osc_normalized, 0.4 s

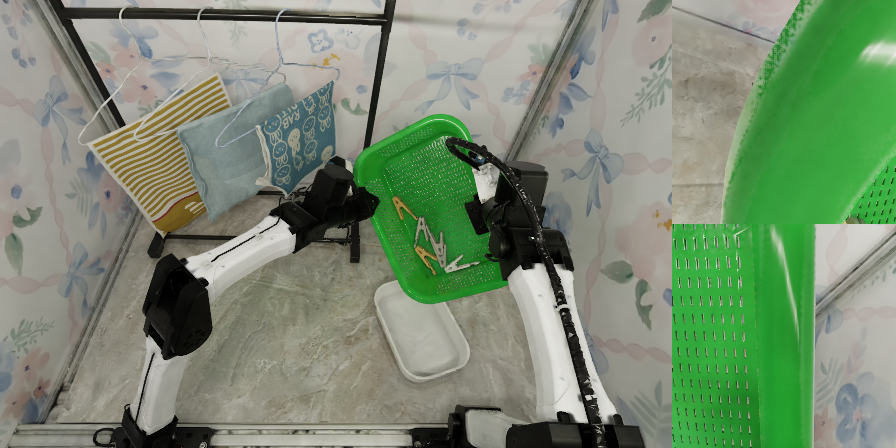R 379 -354 354, 85 -22 -47, 6 -86 51, 17. L 459 -131 247, 63 -64 -44, -20 -69 70, 17. Camera -127 -46 882, 63 0 -77, 0 -100 1

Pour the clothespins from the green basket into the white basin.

[-0.031, -0.005, -0.009, -0.049, -0.064, 0.005, 1.00, -0.006, -0.019, -0.023, -0.042, -0.071, -0.005, 1.00]
